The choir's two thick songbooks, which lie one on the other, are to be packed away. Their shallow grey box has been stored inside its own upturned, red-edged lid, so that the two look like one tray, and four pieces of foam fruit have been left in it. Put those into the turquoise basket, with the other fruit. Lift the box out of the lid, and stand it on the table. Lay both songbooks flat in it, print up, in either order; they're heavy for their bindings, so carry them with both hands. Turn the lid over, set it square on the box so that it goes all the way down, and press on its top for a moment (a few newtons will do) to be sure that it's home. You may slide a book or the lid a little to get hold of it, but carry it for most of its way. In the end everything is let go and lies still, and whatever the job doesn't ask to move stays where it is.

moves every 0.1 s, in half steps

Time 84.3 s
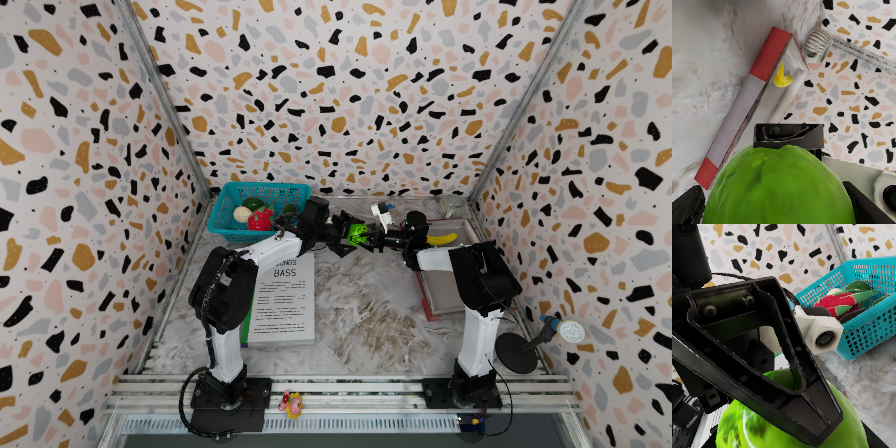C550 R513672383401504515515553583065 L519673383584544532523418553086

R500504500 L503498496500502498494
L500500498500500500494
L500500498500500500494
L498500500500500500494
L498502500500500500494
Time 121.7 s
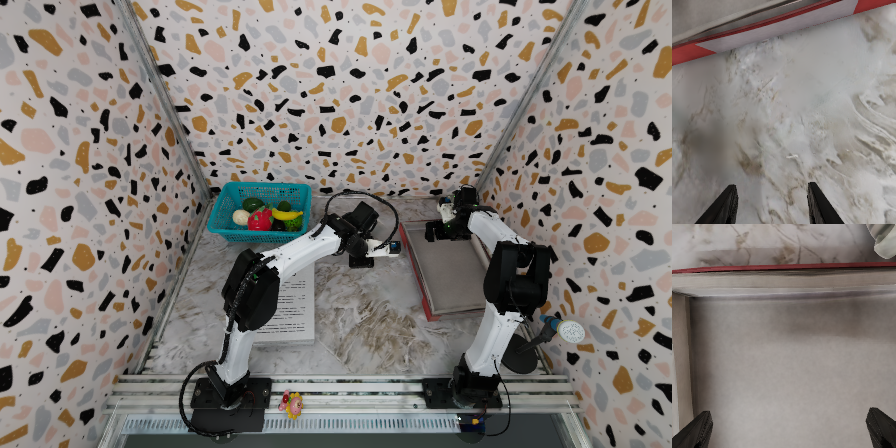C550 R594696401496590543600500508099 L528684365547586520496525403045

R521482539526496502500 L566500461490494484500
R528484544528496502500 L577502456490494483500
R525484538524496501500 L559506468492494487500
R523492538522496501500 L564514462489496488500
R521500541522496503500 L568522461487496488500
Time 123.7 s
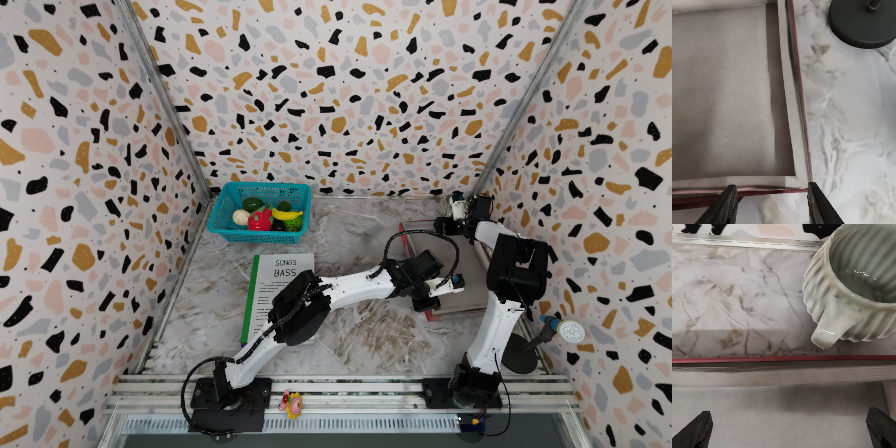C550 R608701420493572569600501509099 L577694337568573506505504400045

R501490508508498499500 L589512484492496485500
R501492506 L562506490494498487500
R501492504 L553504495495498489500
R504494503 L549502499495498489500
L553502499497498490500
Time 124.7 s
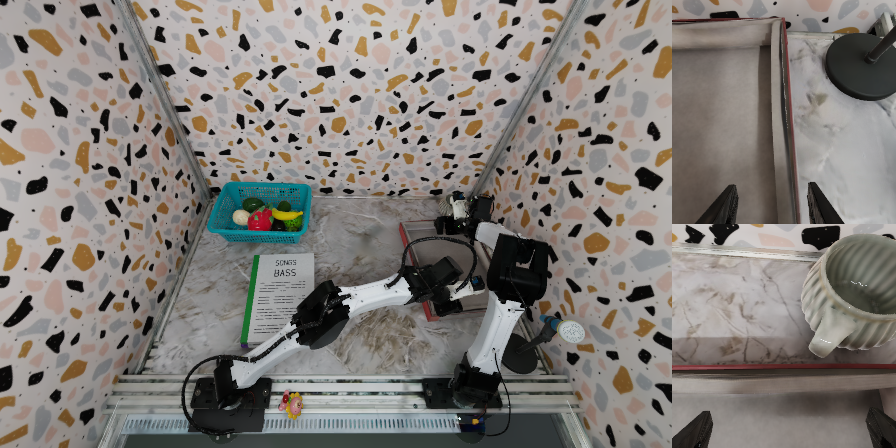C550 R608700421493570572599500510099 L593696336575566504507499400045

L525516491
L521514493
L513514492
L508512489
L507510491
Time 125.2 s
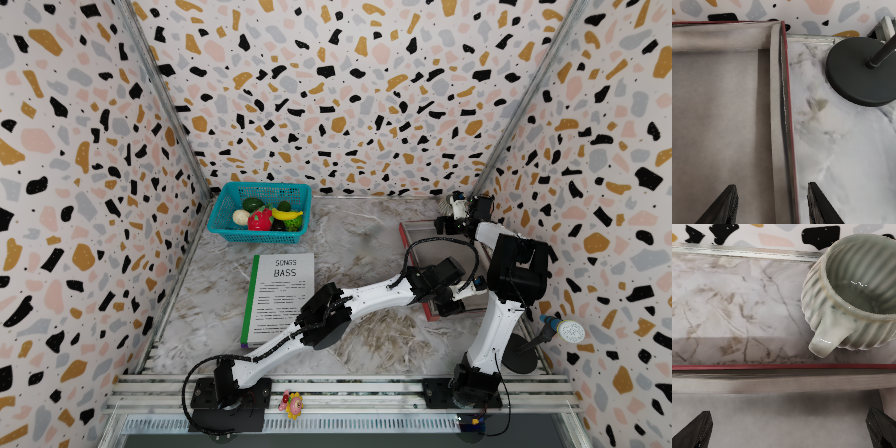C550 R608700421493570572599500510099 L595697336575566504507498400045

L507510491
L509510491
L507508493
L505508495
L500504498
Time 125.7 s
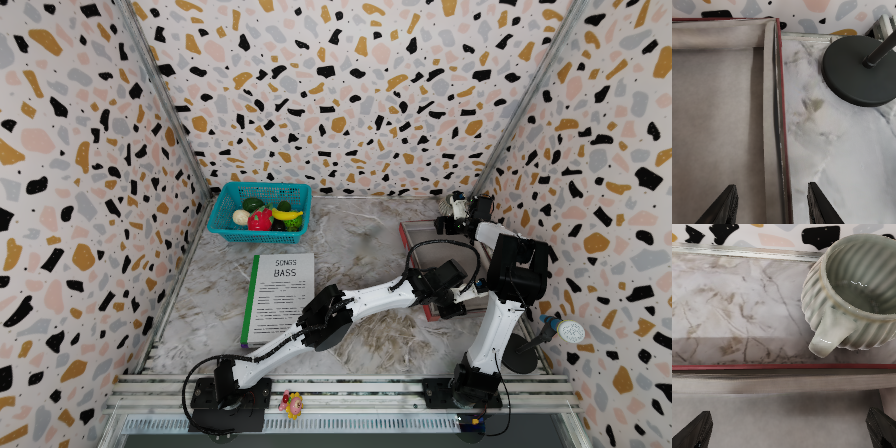C550 R608700421493570572599500510099 L596698335575566503507497400045

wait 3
R498522500 L502526500
R496544499 L503552496
R497558506 L503566492
R496566512 L502572488
R497550524 L507546479
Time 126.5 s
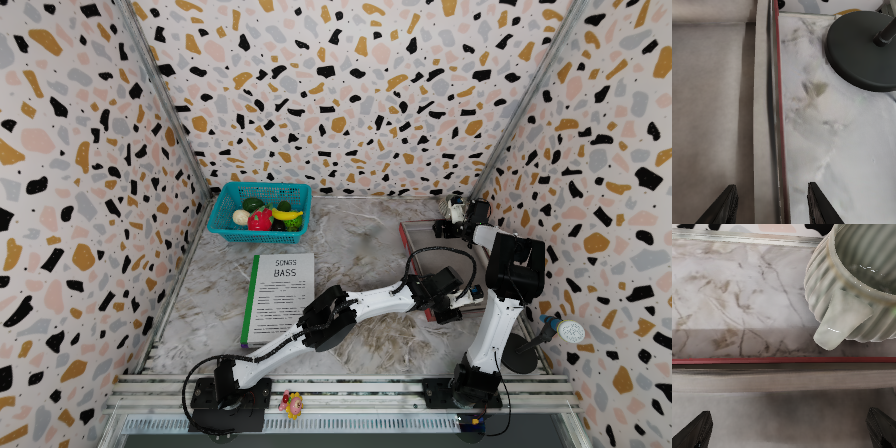C550 R608707421493571570599501510099 L595707334573568502507496400045

R498530532504500499500 L510522471
R503500537512502498500 L511506463499504494500
R506472547519502495500 L508500457497506495500
R505438549525502493500 L504476456494510497500
R505414549525502493500 L505454448492512497500
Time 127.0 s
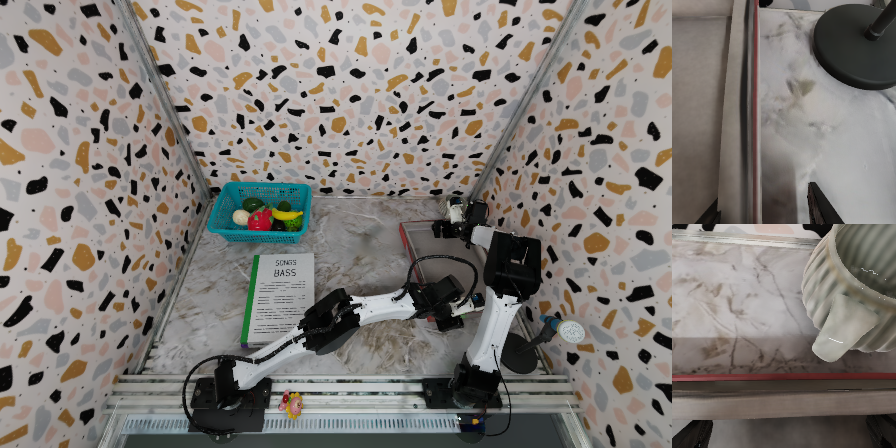C550 R608708423493569572599500510099 L597710330575567501506496400046

R503400539521502495500 L503424450492512497500
R503372537521502495500 L503394450494512497500
R482358526523502495500 L484376441495512495500
R463344517525502495500 L465368435495512493500
R439366506525502495500 L440392425495512493500
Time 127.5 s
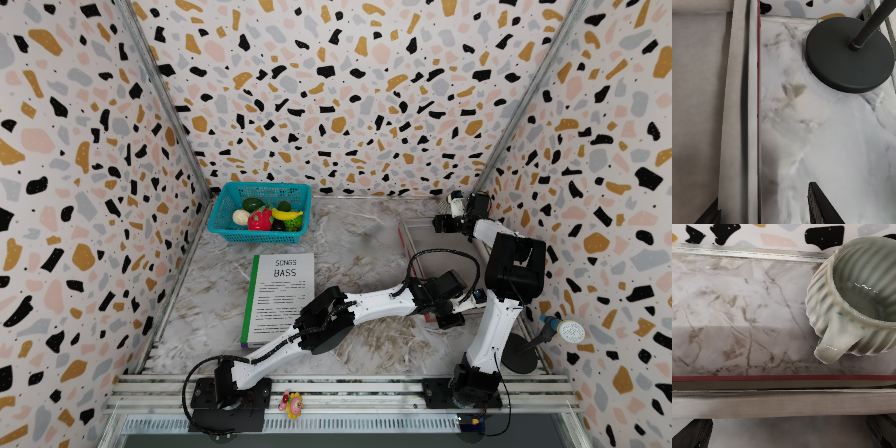C550 R605698422493571571600500510099 L593701329573568501506495400046

R423398500525502497500 L428414419495512491500
R422430493525504497500 L427444415495514493500
R426450492522504499500 L429462414495514493500
R430450494524506499500 L433462418497512490500
R431450490522508501500 L432456434500508488500
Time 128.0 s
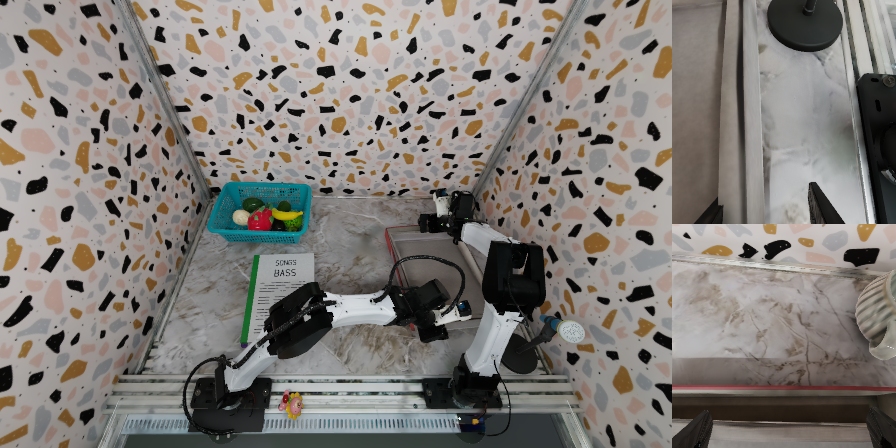C550 R588692417491568573599499513099 L576698316571570497503492400046

R428458482518510500500 L430450452502504486500
R426464478514510502500 L427454460502502486500
R429470476512510504500 L425460459502502486500
R431472476512510504500 L423466457501502490500
R433472475512512504500 L423472455501502490500
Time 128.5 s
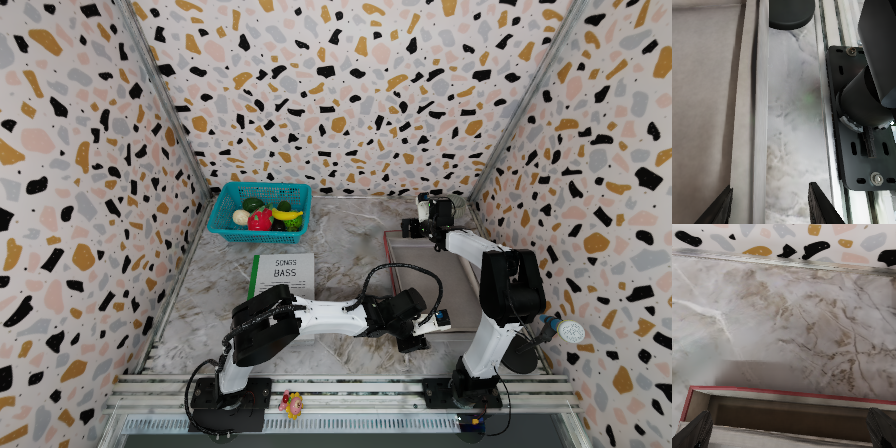C550 R571691410491566574599499513099 L561694309573568496502492400046

R431474474512512504500 L421478455501502492500
R429474474511512506500 L417482456501500494500
R431474474511512506500 L415486456
R433476473509512505500 L413490458
R433476473509512505500 L411492459
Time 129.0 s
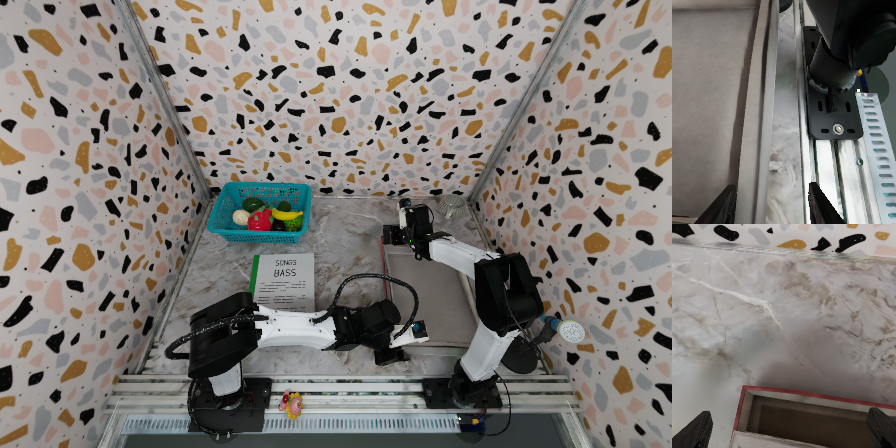C550 R554690403490566574599500513099 L545692301575566496501492400046

R431478470509512505500 L409496459
R432484466507514505500 L409500459
R434494465505514505500 L409510459
R436500465506514503500 L410518465
R448506469504514503500 L417522472
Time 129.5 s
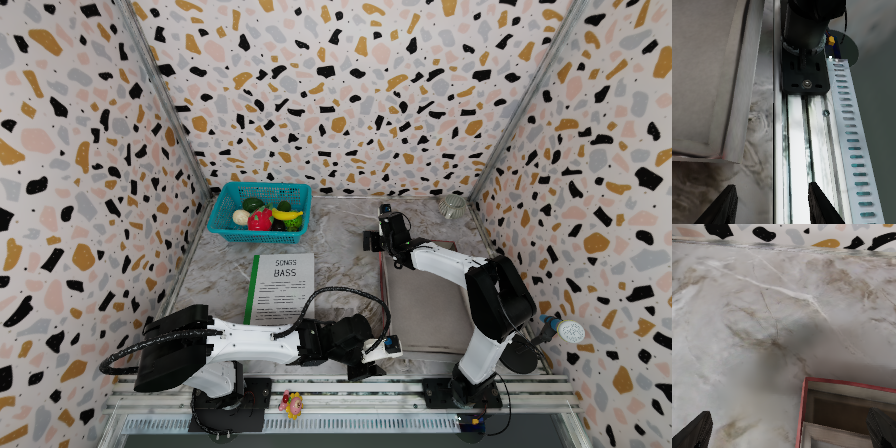C550 R536689395489564576599502513099 L529693293575566494500491400046

R470532480502514502500 L442538484
R489558490502514500500 L465556493504494499500
R502580500502512500500 L482572500504494499500
R505588507502512500500 L493574505505496497500
R503576505502508500500 L502556514507494493500
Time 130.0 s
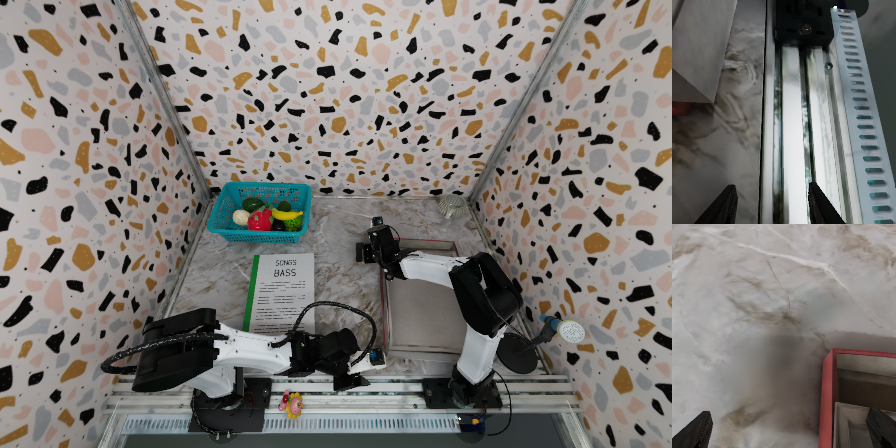C550 R533701392492567574599501511099 L522707290571570494501490400046

R498562500502504500500 L505536523510490489500
R497556479494502499500 L508506544514486486500
R500568454484498496500 L506490559516482486500
R501558446480498495500 L500480557514486490500
R502548442480498495500 L494478544511492493500
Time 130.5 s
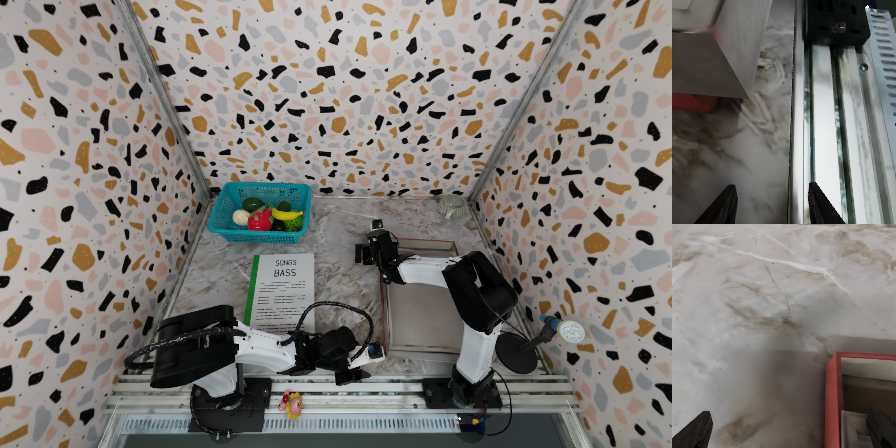C550 R533702393491562578600501510099 L523709296574567502508494401046

R504506444478498495500 L493440523508498497500
R505462450478498495500 L495398509506502497500
R505466460482498496500 L499402504507502495500
R500464484492502499500 L494442503506502497500
R497478495 L480502501503502508500
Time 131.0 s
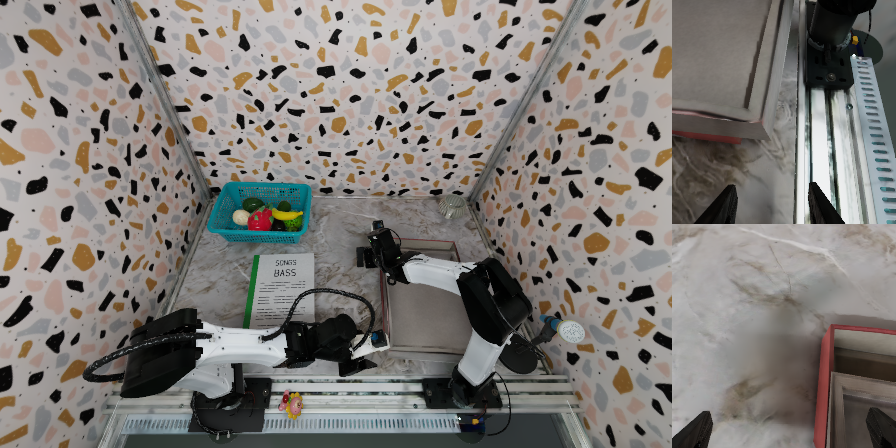C550 R534699386492570571599500512099 L525695298577563504508496400046

R494490499 L478522499502502512500
R494488501 L484512502503502506500
R491484505 L490506503
R493484505 L492502503
R495486505 L494500503
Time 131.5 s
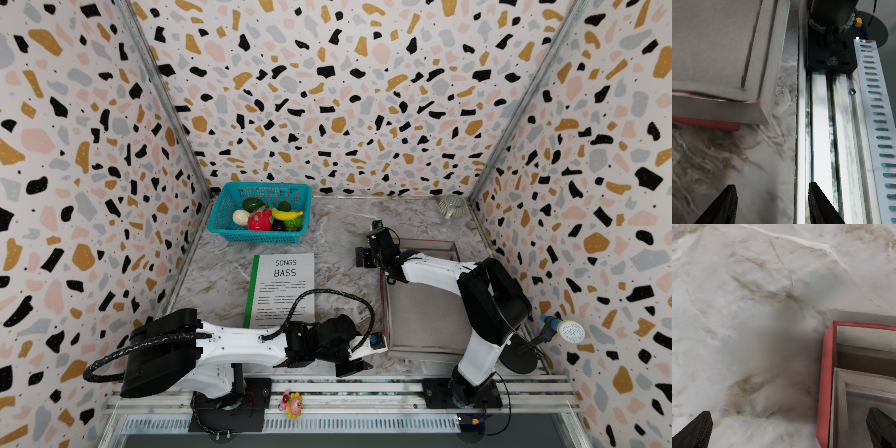C550 R533699385492571570599500512099 L523697298575566503508497400046

R499492504 L494500501
R501492504 L496500501
R501494504
R502494502
R502496502
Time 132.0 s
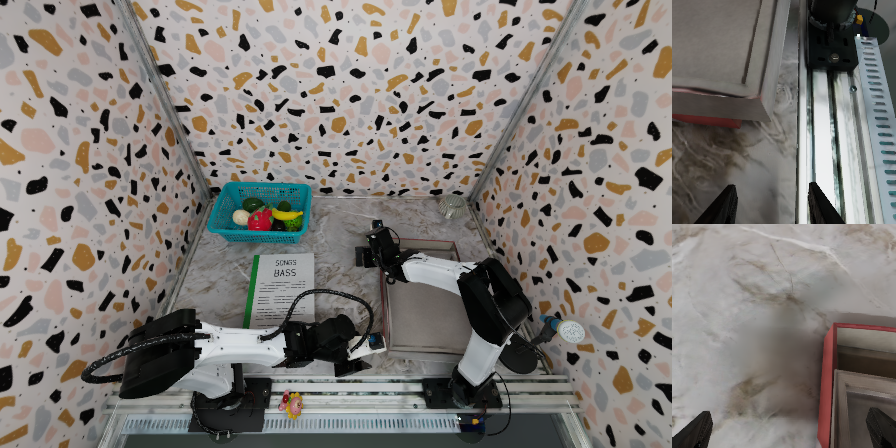C550 R533699385492570571599501511099 L522697298575567504507497400046

R502496502
R502496502
hold
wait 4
R517476494498500500495 L502494514498486502495
R536454487494502499495 L504488531495474503495
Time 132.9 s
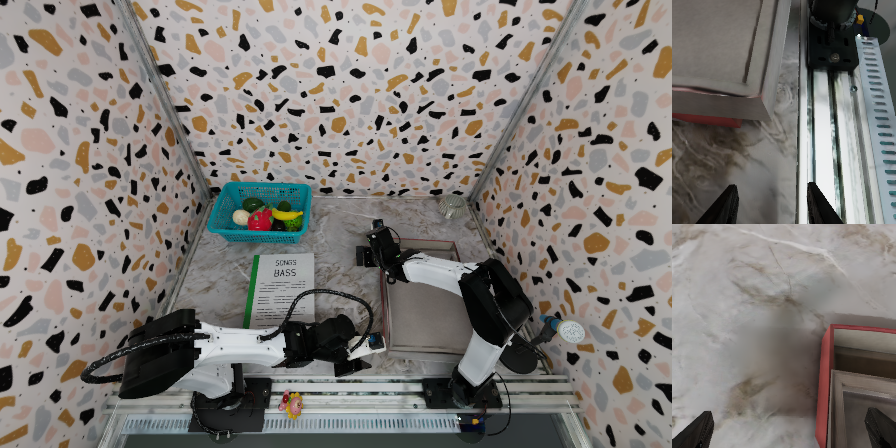C550 R534697385492570571599500511097 L522697299574567505509497400043

R537450483492502499494 L505488535495470503494
R553460479488502498494 L510480544493464505494
R567482469480500497494 L513476550493460505494
R563506464476498495494 L512480548493462505500
R570516459476498495494 L509490550493460509500
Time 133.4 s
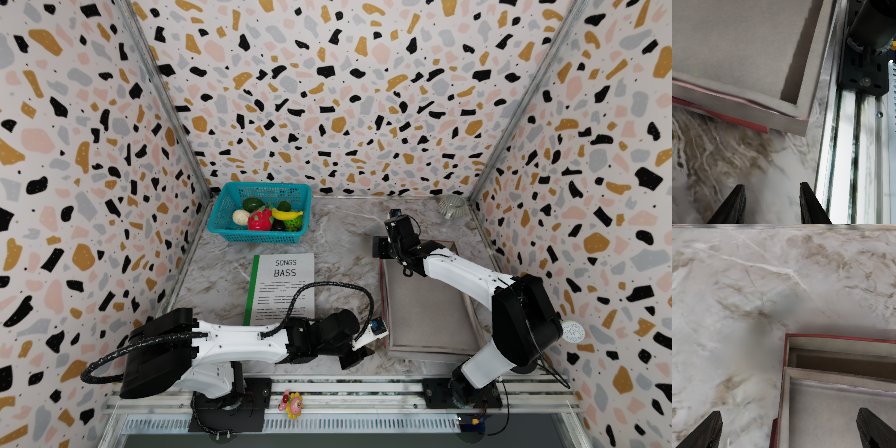C550 R544684384494570571600502506086 L523693305572567516527495404036

R571528455476496495494 L505498549492458513500
R565536456476496495494 L506496545492462511500
R571544451475496494494 L508494547493458509500
R574546450474496496494 L505496551492456511500
R565546452476496497494 L506498545492460511500
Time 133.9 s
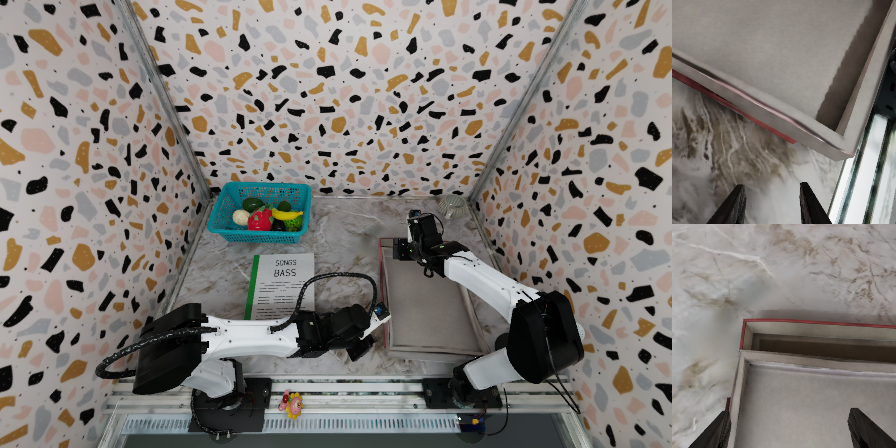C550 R559683379497574567600502502075 L525692312564571528547493412036

R567542453476494497494 L506498547494458511500
R565540452474494498494 L506498547492456511500
R559542454476494499494 L506500543494460511500
R561542450474494498494 L506502545494458511500
R564544446474492498494 L504502547494456513500
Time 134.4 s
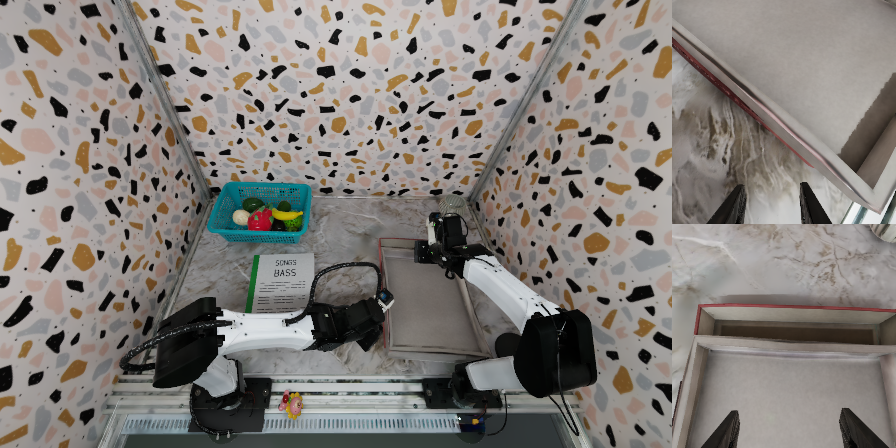C550 R573682375500578562600501499064 L528690319554575538565492424036

R557544449474492498494 L504504543494460511500
R560544448474492500494 L504504545494458511500
R560544448473492502494 L502506545494456513500
R551544451475492503494 L502506541494458513500
R553540449475492503494 L502508543494458513500
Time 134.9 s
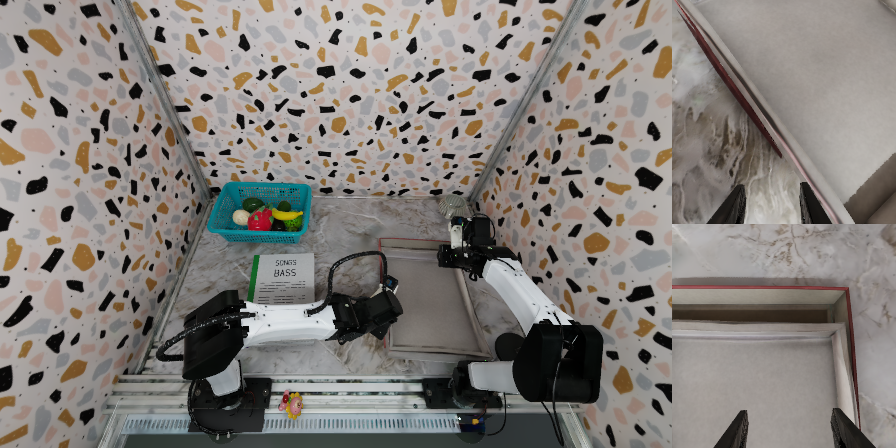C550 R589683370503582557600499496053 L532689326543578545579491440036

R554538447475490505494 L500510542494454515500
R549538452475492505494 L499512540496458516500
R551536453477492505494 L499514538496458516500
R550530456479492505494 L495516540496456518500
R545526464481492507494 L495514536496460518500
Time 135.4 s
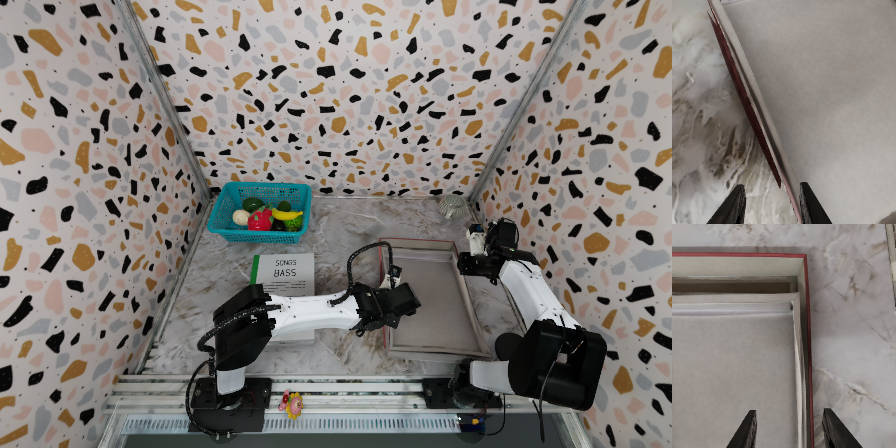C550 R604685363506587550600497493042 L537689333530581550591492459036

R545534466481492507494 L495514536496458518500
R538544471481490509495 L491516533495458520500
R537556469479492509500 L494518531496460518500
R517548476483492510500 L483520522498470518500
R506546483484490510500 L477520517497472520500
